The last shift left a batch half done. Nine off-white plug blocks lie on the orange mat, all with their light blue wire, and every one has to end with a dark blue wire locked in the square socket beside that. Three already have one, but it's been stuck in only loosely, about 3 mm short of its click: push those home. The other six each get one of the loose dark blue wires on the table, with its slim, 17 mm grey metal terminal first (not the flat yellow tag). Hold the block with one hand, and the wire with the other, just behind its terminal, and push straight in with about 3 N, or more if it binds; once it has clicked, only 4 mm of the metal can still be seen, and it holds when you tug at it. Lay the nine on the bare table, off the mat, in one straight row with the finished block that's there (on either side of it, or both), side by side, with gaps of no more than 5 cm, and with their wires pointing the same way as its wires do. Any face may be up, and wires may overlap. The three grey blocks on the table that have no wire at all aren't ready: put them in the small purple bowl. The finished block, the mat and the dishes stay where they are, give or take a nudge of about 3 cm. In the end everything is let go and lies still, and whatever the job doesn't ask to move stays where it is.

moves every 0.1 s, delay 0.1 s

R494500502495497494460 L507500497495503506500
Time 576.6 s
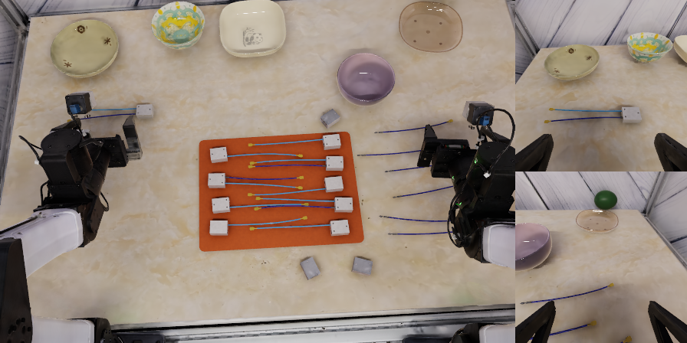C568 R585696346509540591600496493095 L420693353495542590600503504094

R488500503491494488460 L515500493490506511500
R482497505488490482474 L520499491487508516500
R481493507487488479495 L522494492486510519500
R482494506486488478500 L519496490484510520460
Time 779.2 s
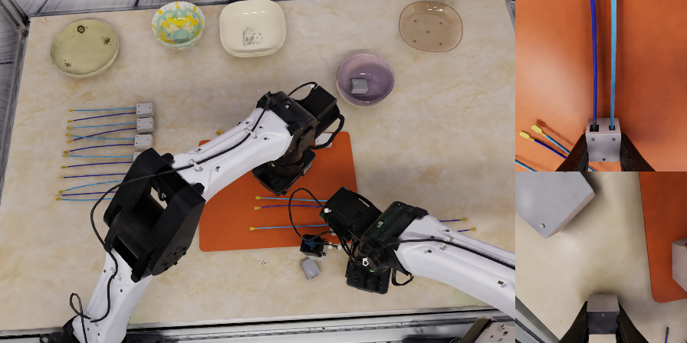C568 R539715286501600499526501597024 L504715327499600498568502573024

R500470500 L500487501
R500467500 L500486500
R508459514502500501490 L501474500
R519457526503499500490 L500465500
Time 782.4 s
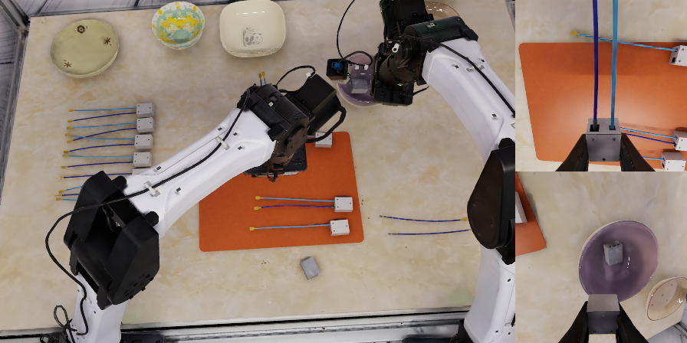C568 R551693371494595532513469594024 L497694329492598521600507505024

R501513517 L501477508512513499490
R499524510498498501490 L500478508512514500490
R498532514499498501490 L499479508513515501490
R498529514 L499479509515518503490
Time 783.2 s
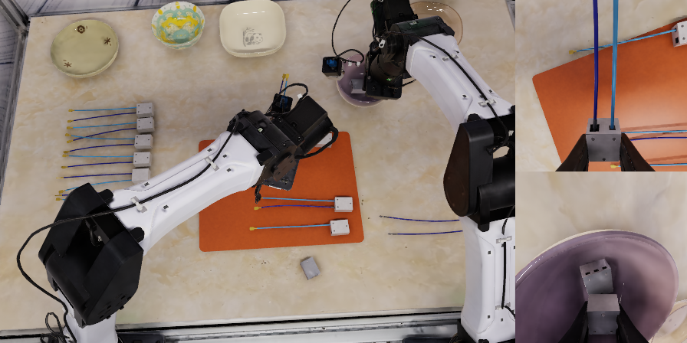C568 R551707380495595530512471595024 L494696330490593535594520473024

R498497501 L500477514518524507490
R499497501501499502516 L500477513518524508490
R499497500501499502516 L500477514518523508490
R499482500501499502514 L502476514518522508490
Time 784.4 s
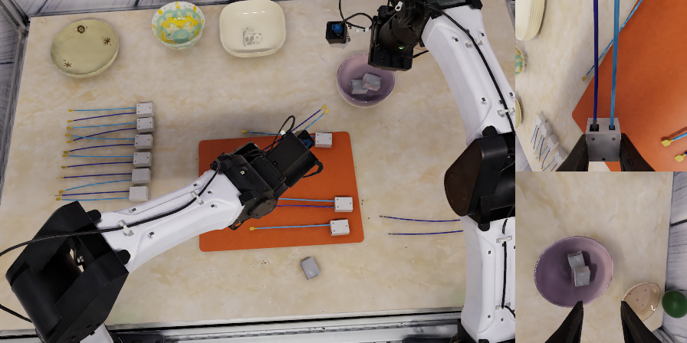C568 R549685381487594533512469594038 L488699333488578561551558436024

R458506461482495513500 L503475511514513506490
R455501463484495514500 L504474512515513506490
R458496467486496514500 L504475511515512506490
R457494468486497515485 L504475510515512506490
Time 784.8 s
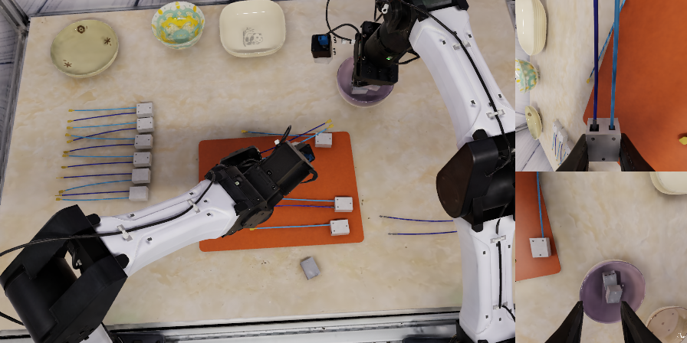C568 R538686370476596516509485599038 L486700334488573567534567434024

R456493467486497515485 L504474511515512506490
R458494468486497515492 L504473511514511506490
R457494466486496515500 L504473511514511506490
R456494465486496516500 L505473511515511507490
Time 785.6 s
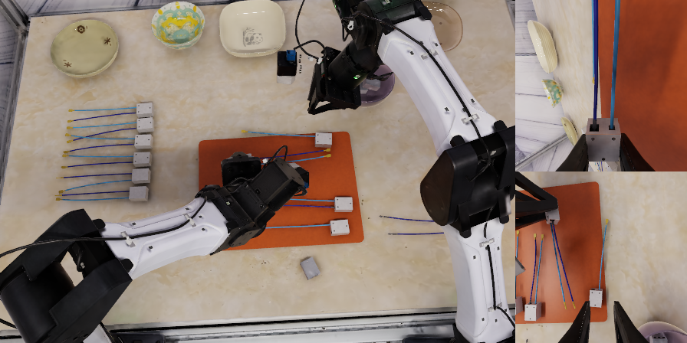C568 R517686354452587492501510600024 L484701335487562577500578438024

R458481465488497517500 L508472507508500493490
R459477468490497517500 L507473506507500493490
R461473471492497517500 L507474506507500493490
R469472478495498514500 L507477505506499493490
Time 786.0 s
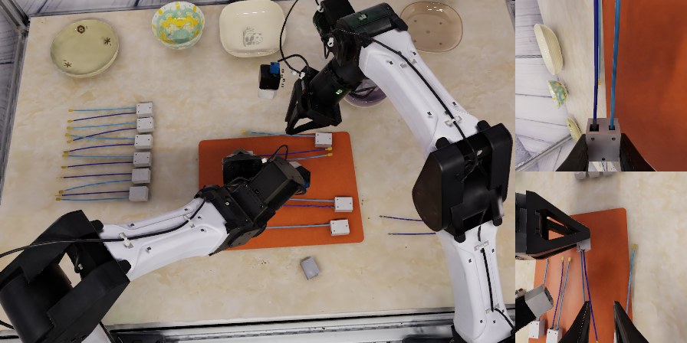C568 R506688345442579478495523597024 L484699336489560579499580440024

R476479484498499510500 L505486503504499495490
R482486488499500507500 L503495502
R485490490500501505500 L502498501
R486491492501501504500 L501499501
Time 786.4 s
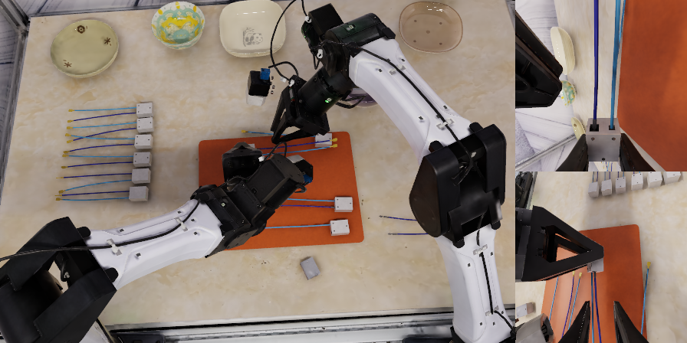C568 R501688341437573474492527596024 L485695337491556582502582443024

R487489493502500504500
R487486494502500504500
R488486494502500504500
R489487493502500504500
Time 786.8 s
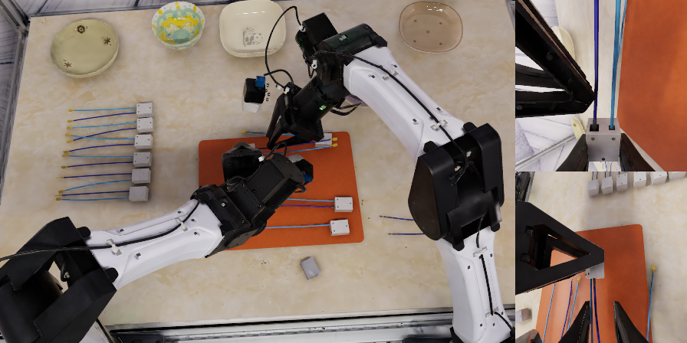C568 R499691340437573474493528596024 L485695337491556582503583444024

R490487493501500504500
R490484494501500504500
R491481495502500504500
R493481494501500503500
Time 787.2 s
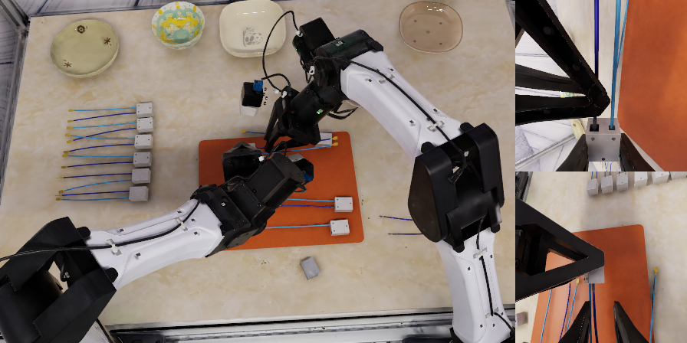C568 R498693340436573475493527596024 L486694337491556582504583444024

R493481494
R494480494
R494480494
R495481494
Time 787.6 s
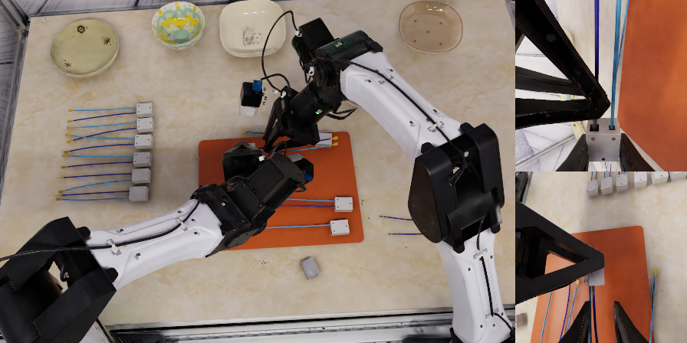C568 R497692339436573475493527596024 L486694337491556582504583444024

R497486496
R499494498
hold
R500502501
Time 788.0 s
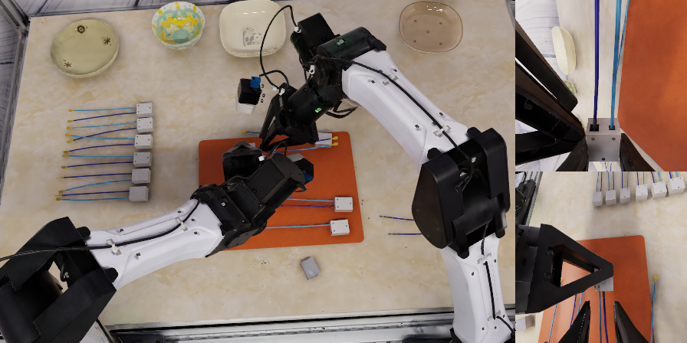C568 R496687338434571475492526596024 L486694337491556582504583444024

R500502501
R500502501
R500504501
R500504501
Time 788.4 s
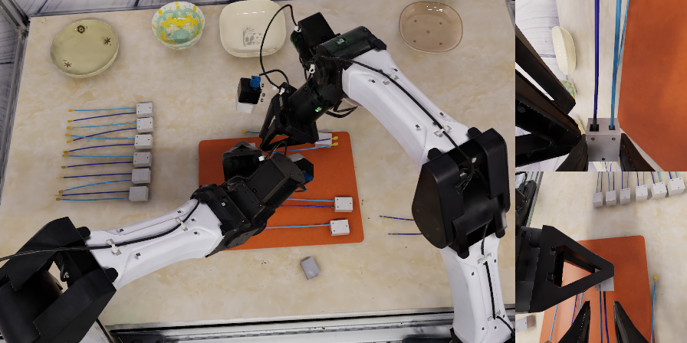C568 R496687338434571475492526596024 L486694337491556582504583444025

R500504501
R500503501
R500503501
R500503501
R500504501
R500504500
R500504500
R501507500
R502510500
R503512499
R504515498
R504515498
R504512499
R503508500
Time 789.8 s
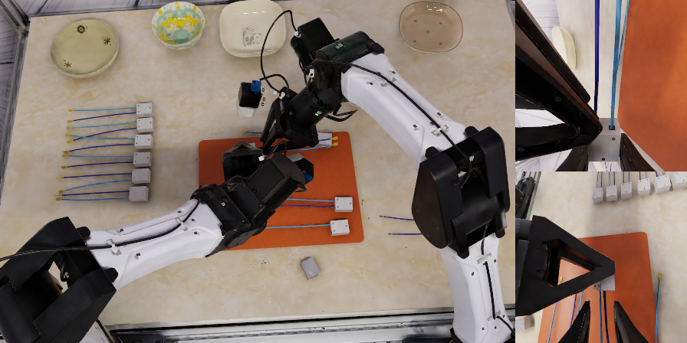C568 R496690337435571474492527596024 L486694337491556582504583444025

R502504500
R502503500
R503503500
R503503500
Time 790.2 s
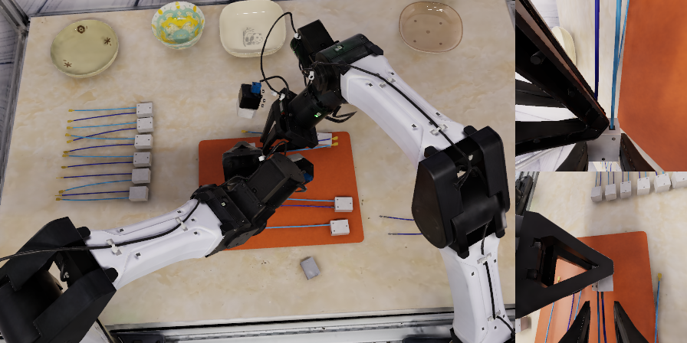C568 R496691338435571475492526596024 L486694337491556582504583444025

R502502499
hold
hold
R501498500
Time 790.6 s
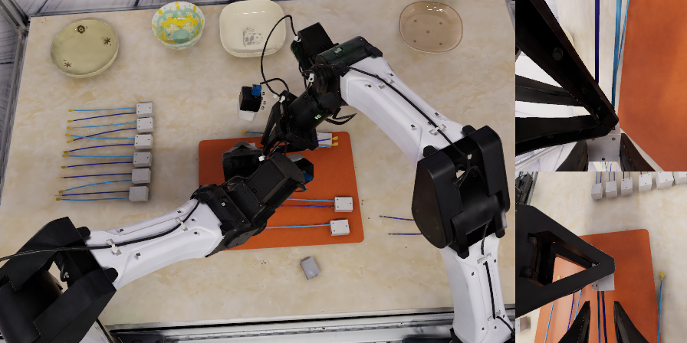C568 R496692337435571474492527596024 L486694337491556582504583444024

R501497501
R501497500
R500497500
R500497500
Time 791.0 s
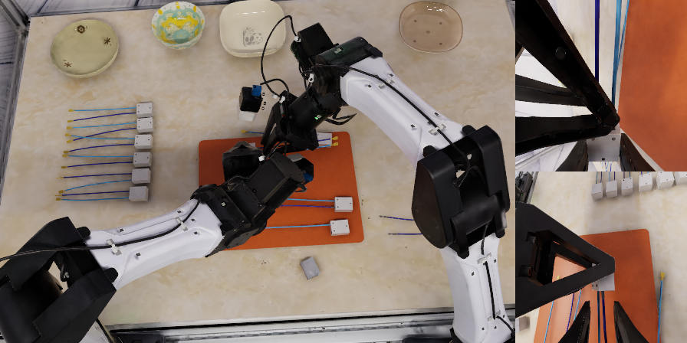C568 R496692337435571474492527596024 L486694337491556582504583444024

R501497500501500500476
R500497500501500500476
R500497501501500500492
R500497500
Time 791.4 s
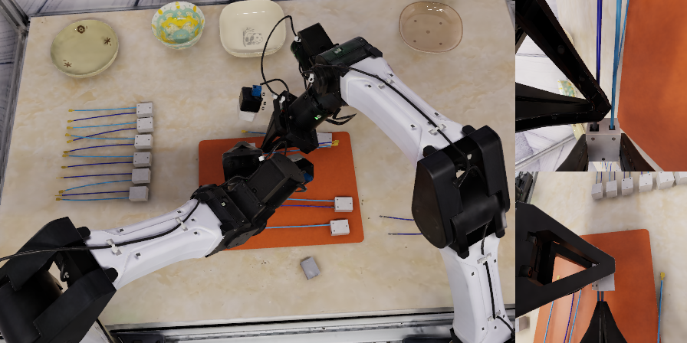C568 R496692337435571474491527596001 L486694337491556582504583444024

R500497500
R500497500
R498498501501499496500
R496498501501498491500
R494497502501498492500 L504499500500501499490
R490500500500497497500 L506502498499502499490
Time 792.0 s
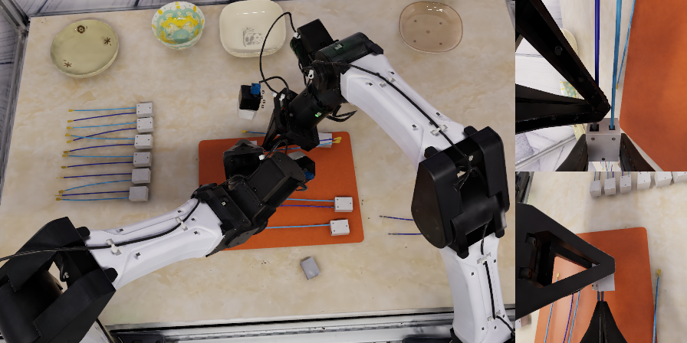C568 R497690338438575476493525597001 L487693338492555583506584446024

R487504496498497501500 L508505496497504498490
R483503495498497504500 L512505495497505497490
R483503496498497504500 L512505495497505497490
R483504496498497504500 L511505495497505497490
R484503496498497504500 L511505495497505497490
R484503496498497504500 L511505495497505497490
R484503496498497504500 L511505495497505497490
R484503496498497504500 L511504495497505497490
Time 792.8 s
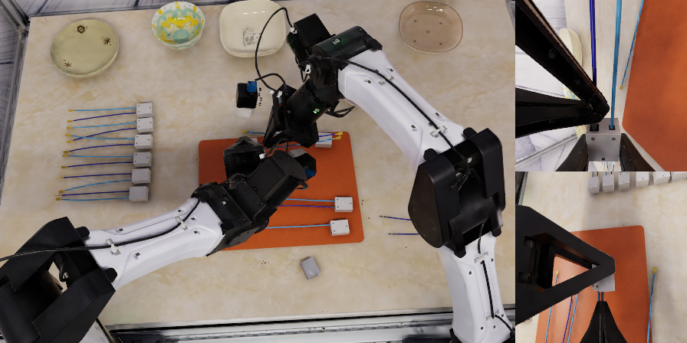C568 R497690338440577476493524597001 L487692338492554584506584446024

R487505496498498503500 L507505496497504499490
R492505498498499502500 L502505497498502501490
R496504499499499501500 L500504498499501500490
R498504500499500500500 L498504499500500501490
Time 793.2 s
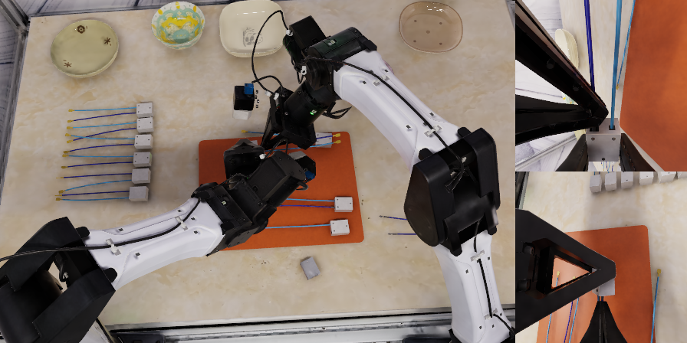C568 R496691338441577475492526596001 L487693338492556583505583444024

R500504501 L495504499500499502490
R502505501499501499500 L492504499500498503490
R503505501 L491505499500498503490
R503505501 L491504499500498503490
R503505501 L491505499500498503490
R503505501 L491504499500498503490
R502505501 L491505499500498503490
R503505501 L491504499500498503490
R502505501 L491504499500498503490
R502504501 L492504499500498503490
R503503501 L492503500500498503490
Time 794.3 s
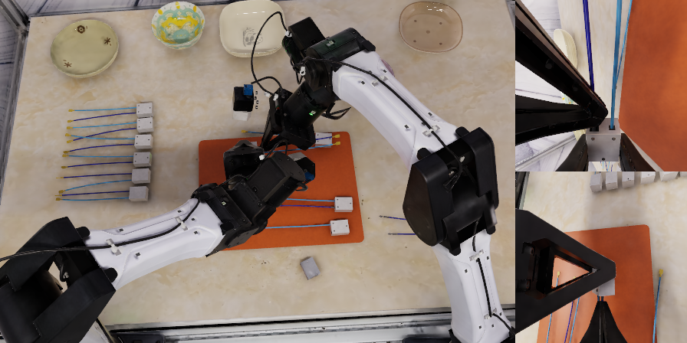C568 R496691337441577474492527596001 L486694337492556582504583444024

R504502502 L493502500500498503490
R504502502 L494502500
R504501502 L495501500
R503501502 L495501500
R503501501 L495501500
R502501501 L495501500
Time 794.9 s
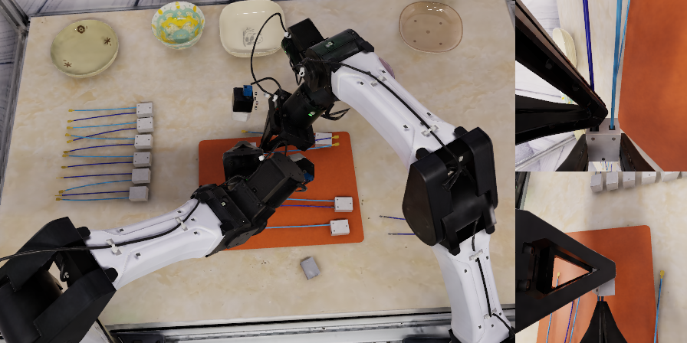C568 R496692337441576474492527596001 L486694337492556582504583444024

R502502500 L496502500
R503502500 L496502499
R503501500 L497502499
R503501501 L497501500
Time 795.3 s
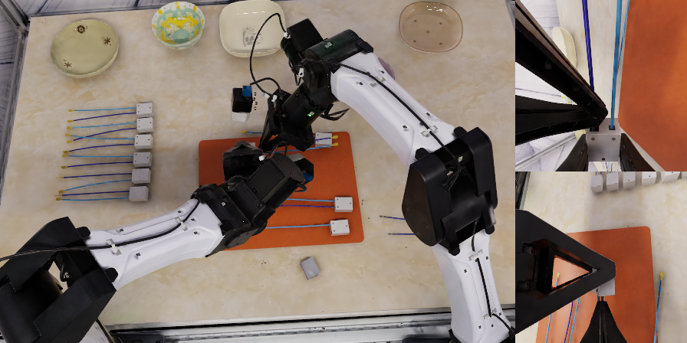C568 R495692337441576474491526596001 L486694337491556582503583444024

R503501501 L498501500
R503501501
R503501501
R503501502
R503501501
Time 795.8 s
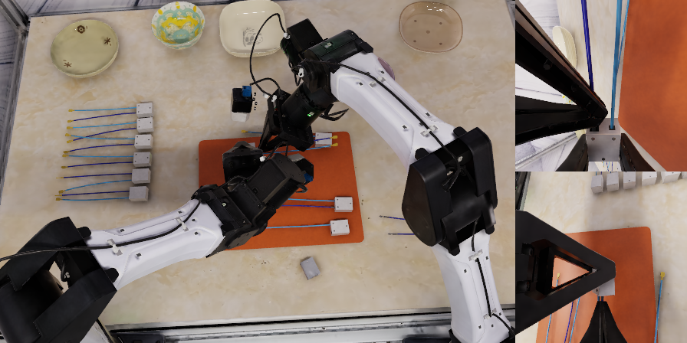C568 R495692337441576474491527596001 L486694337490556583503583444024

R501500501501500499514 L502500500500501499490
R500499501501500500513 L504500500
R499499501501500500509 L504499500
R497498499 L507496502501501496490
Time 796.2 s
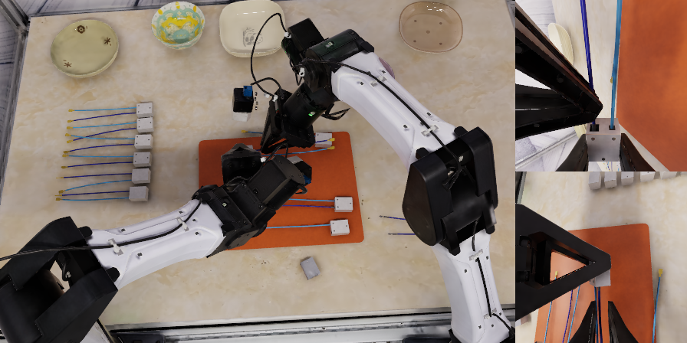C568 R496692338442577475493526596013 L484695336488557581500582443024

R503485500 L508494503502501494490
R511473503 L509493504502501493490
R514468504 L510493504502502493490
R520483505501498495530 L505493501500497487490
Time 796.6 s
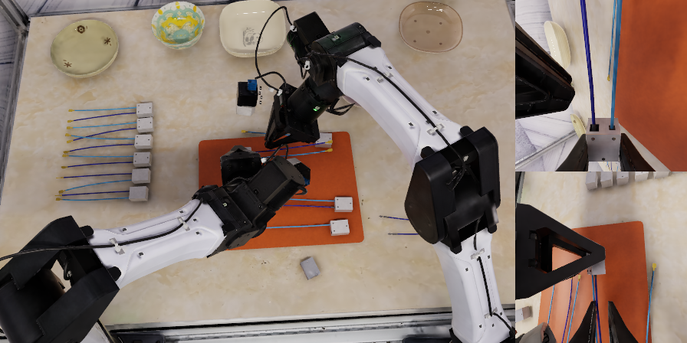C568 R499688340442578477494524597013 L484696336487557581500581442024

R523504501501498486530 L501493499498492480490
R526520500502498479516 L495493496496488476490
R529524502504498476500 L490492495495485474490
R530523505506498475500 L488492493494484473490
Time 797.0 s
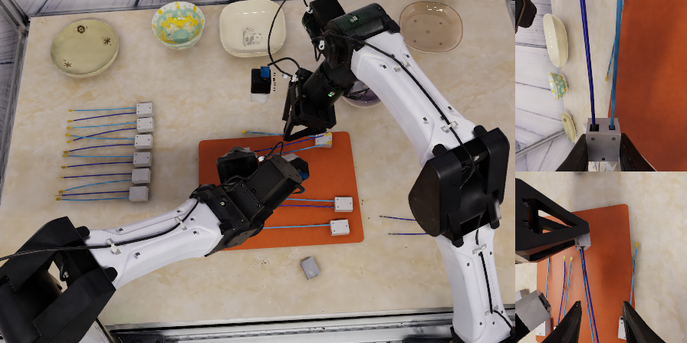C568 R507688344452586482500521598042 L483696335488560579515580441025

R530521507507499474500 L488494492493483473490
R530526509507499474500 L487496491493482473490
R530531510507500474500 L488496491492482474490
R520526505505499481500 L492496493494487480490
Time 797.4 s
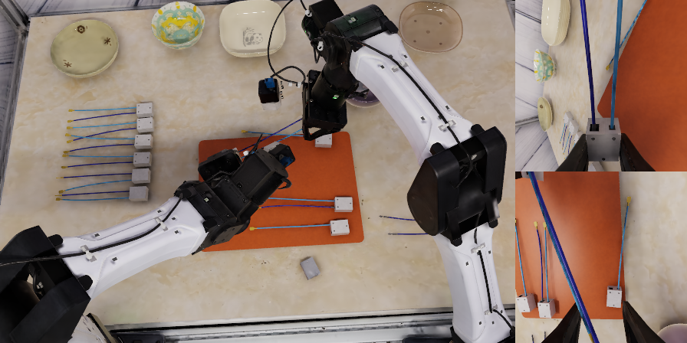C568 R518694348475596490505512599042 L478696333489567574542570443025

R518530505505500482500 L493496493495487481490
R516533507506500482500 L493496493495487481490
R512529507506499485500 L493495493495488483490
R504519505505499490500 L491494494495486482490
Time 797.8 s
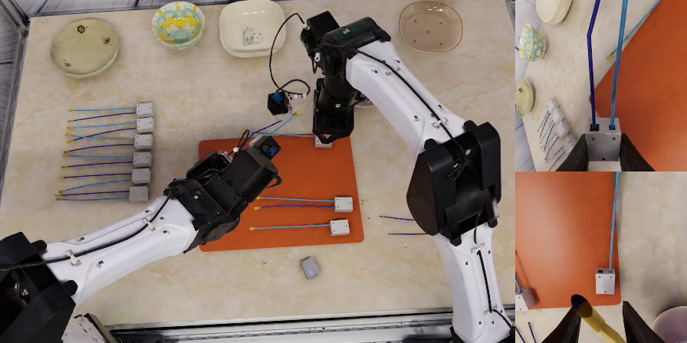C568 R526703350495600495508506599042 L475696331489572569560560447024

R497509503503498495500 L491494493494484480490
R493505500502498498500 L489494492494481478490
R492504498 L488494491493480478490
R491504496 L487495490493479478490
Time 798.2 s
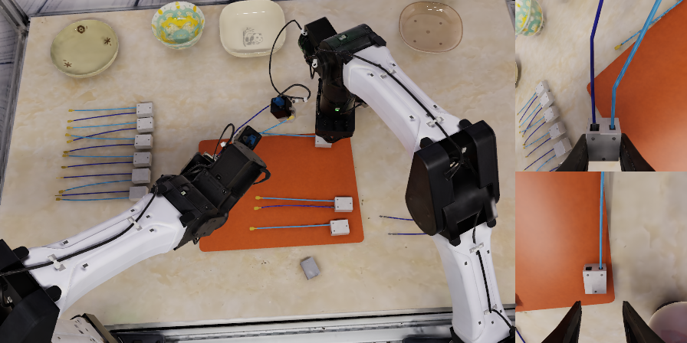C568 R528706352501600499509501600042 L471696329490576564577547457024

R491503495 L487496490492479478490
R492503495 L487497489492478479490
R495503497 L488497489492478479490
R498502498 L488497488492478480490
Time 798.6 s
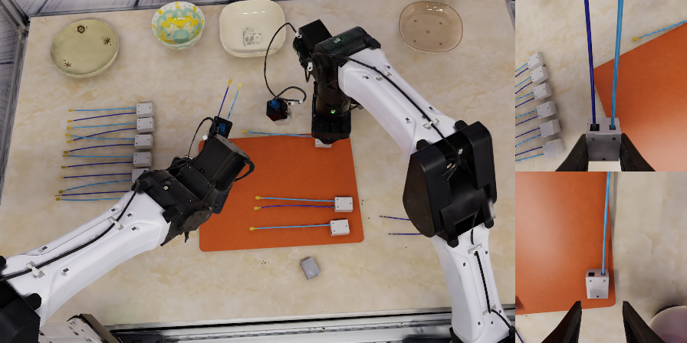C568 R526706352501600500507500600042 L466696327490582557592529474024

R500502499 L488497488492477481490
L488497488492477481490
L488497488492477482490
L488496489492476482490
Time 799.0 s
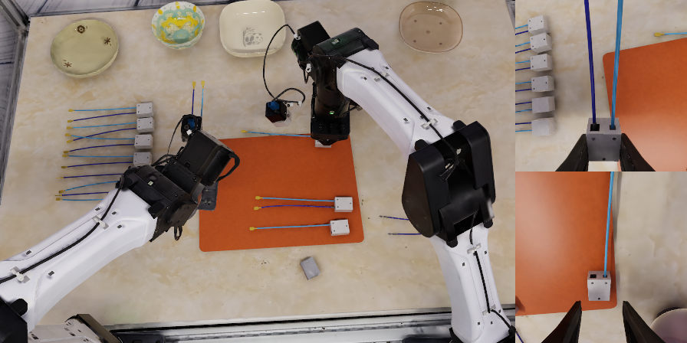C568 R526706351502600499507501600042 L461697324491587549599513495024

L488495489493476483490
L488495489493476483490
L489494490493475484490
L489494490493475484490
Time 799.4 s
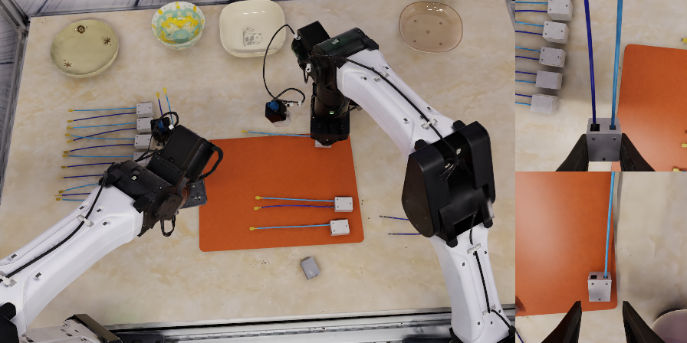C568 R526706351501600499507501600042 L456697321492591541598500520024

L490494490492475485490
L490492490493475485490
L491490491494475486490
L491488492494474486490
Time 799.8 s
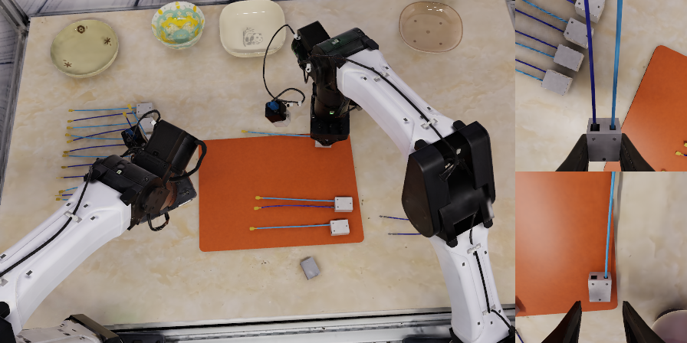C568 R526706351501600499507501600042 L451698318492595531589492546024

L491488493494474487490
L491489493494474488490
L491490492494474488490
L491490491493474489490
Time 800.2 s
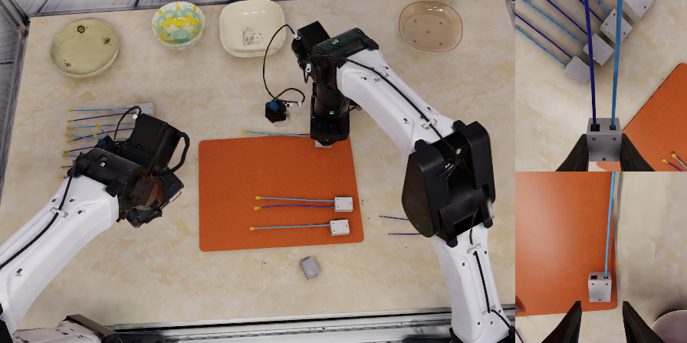C568 R526706351501600499507501600042 L447698315494597523572488569024

L490490491493473490490
L490490491493473491490
L490491490493473491490
L490492489492473492490
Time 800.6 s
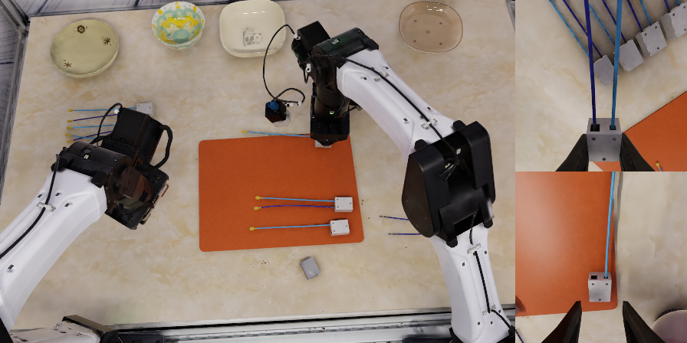C568 R526706351501600499507501600042 L443697313495599516549488586024

L490493489492473493490
L490493489491473494490
L489495489491473494490
L489495489490473495490
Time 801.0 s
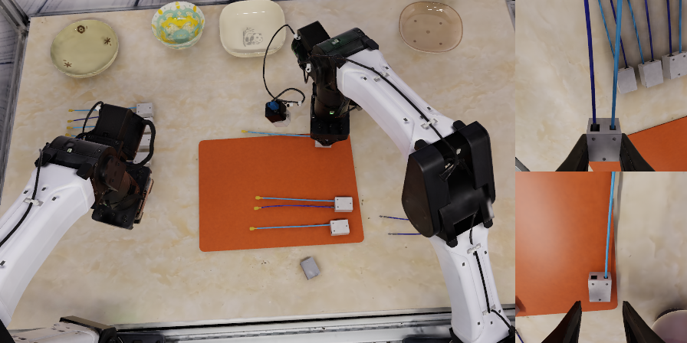C568 R526706351501600499507501600042 L438696311497600509523492597024

L489495488490473495490
L495510490492482496490
L501525492495491497490
L505535492496498497490
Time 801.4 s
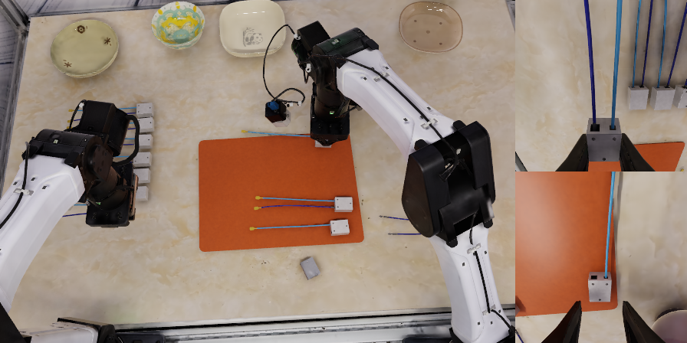C568 R526706351501600499507501600042 L435698309498600501499499600024

L506533496498501497490
L507525505501501497490
L507520510502501496490
L506514508502501497490
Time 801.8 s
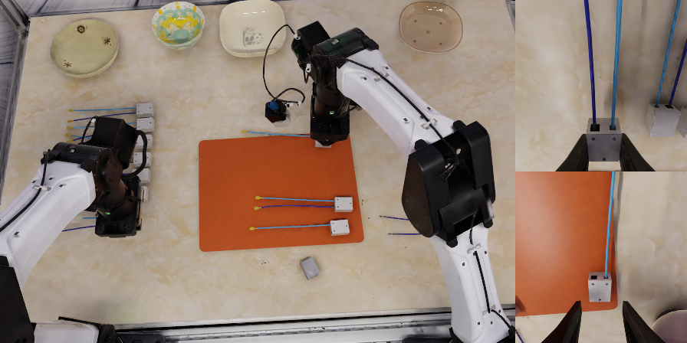C568 R526706351501600499507501600042 L435708307498600498498502600024

L505512507501501497490
L505509507500501497490
L504508506499501497490
L504506506499501497490
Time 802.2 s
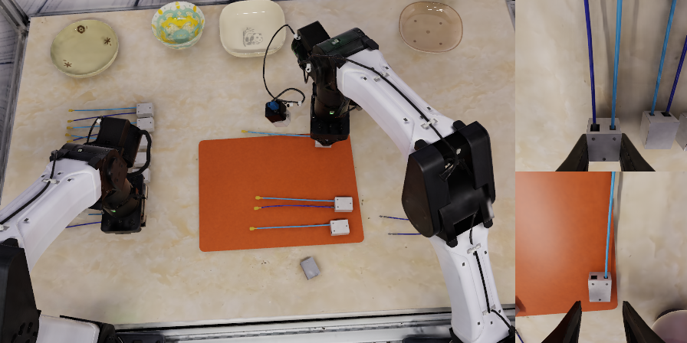C568 R526706351501600499507501600042 L435712310498600499498501600024

L505503508500501497490
L505502509500501497490
L504501510501501497490
L504500510501501497490
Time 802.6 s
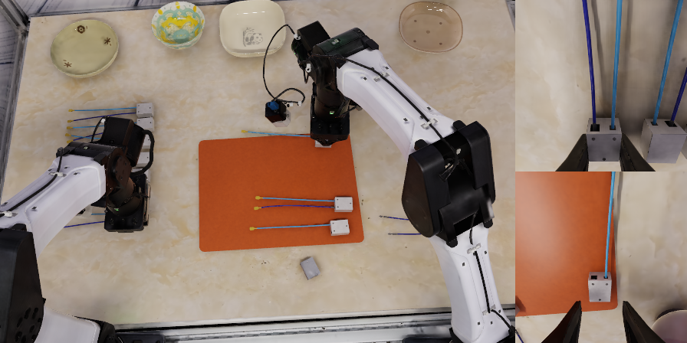C568 R526706351501600499507501600042 L435715311498600498498502600024

L504498508501501497490
L504498506501501497490
L503498504500501497490
L503498503
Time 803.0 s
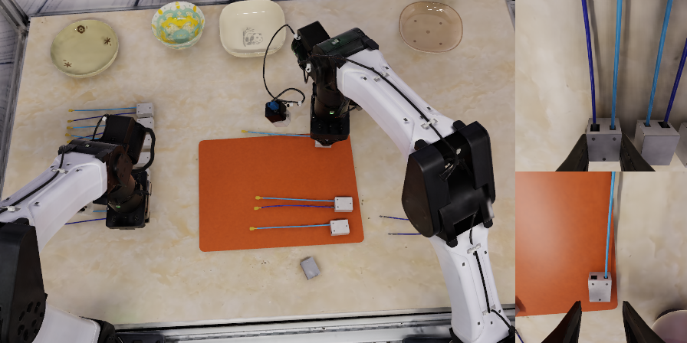C568 R526706351501600499507501600042 L435715313498600499498501600024

L503497502
L503497502
L502497502
L502498500
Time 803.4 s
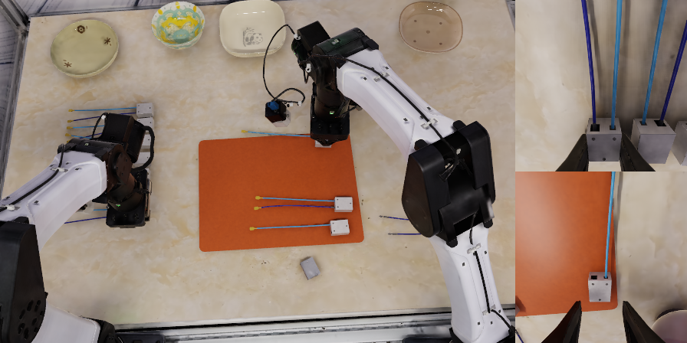C568 R526706351501600499507501600042 L436715314500600499498501600024

L501499498
L500500497
L500500497
L499500498
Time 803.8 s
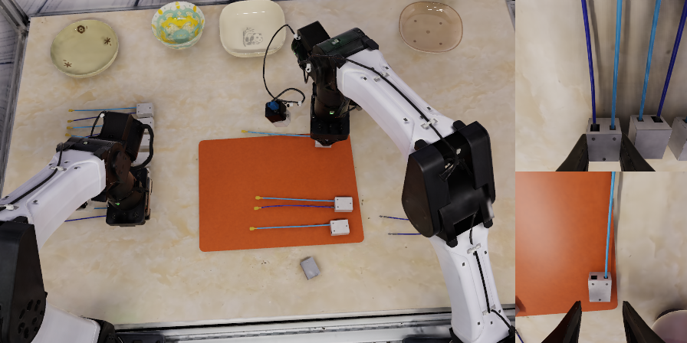C568 R526706351501600499507501600042 L436715314501600499499501600024

hold
hold
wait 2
R499507499 L500500500500500500514
R499514499 L500501500500500500509
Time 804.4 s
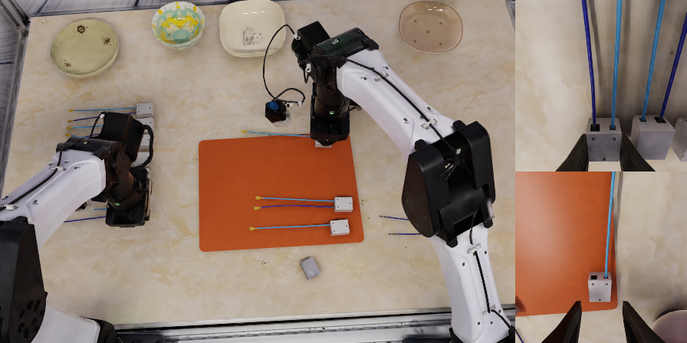C568 R526706351501600499507501600042 L436715313501600498499502600024

R499518499 L500501500500500500508
R498517502
R497513504 L500495500
R497511504 L500489501
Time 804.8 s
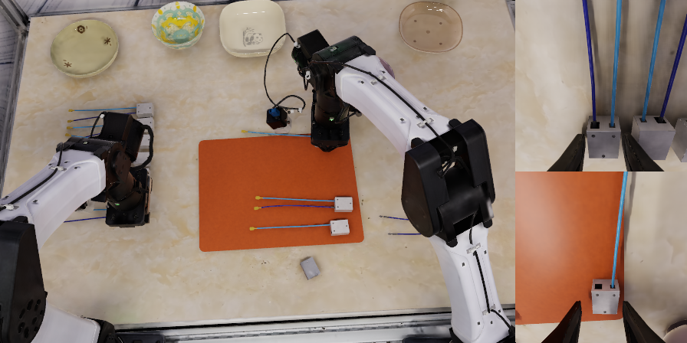C568 R526711350502600497507503600042 L436715313501600498499502600033

R498508504 L500480501
R498506503 L500473500
R498504503 L500465499
R498503502 L499459497
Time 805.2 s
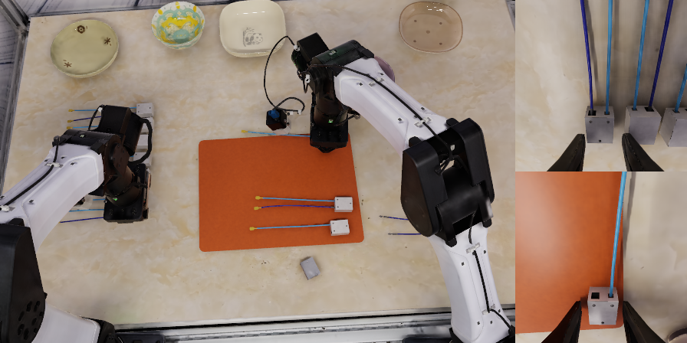C568 R526713350502600498507502600042 L436710314501600498499502600033

R498502502 L499469496
R498502501 L499482493
R499502501500501501477 L499493492
R499502501500501501477 L499496494
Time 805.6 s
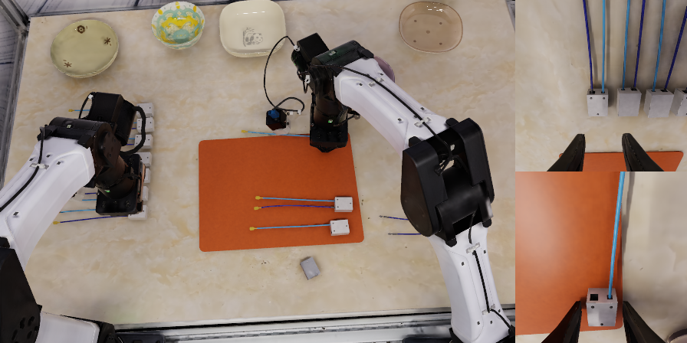C568 R526713351501600498507501600037 L436702315501600498499502600033

R499501500500501501487 L500496497
R499501500500501501495 L500496499
R499501500500500501495 L500496499
R499501500500500501495 L500497500
